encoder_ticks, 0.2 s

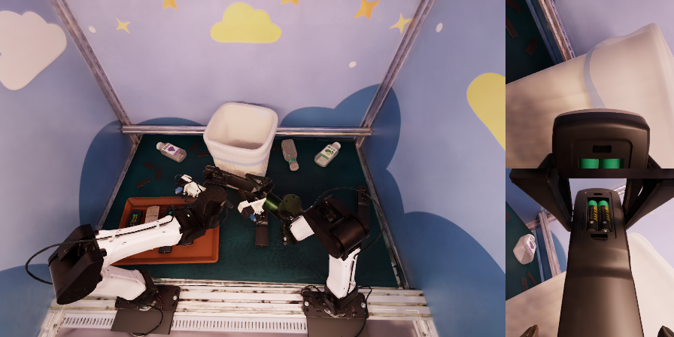R joints 35 109 34 88 -22 -65, 339 -4 203, 55 82 18, 20 -34 92, 73. L joints -50 81 46 15 -53 -88, 344 100 241, 98 7 -19, 20 -32 92, 49. Camera -123 -55 895, 61 3 -79, 4 -100 -1
2442,3292,2437,3048,1798,1303,73,1479,2964,2568,2217,1442,1052,49

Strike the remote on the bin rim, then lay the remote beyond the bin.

2442,3293,2437,3049,1797,1303,68,1479,2964,2568,2217,1442,1052,6
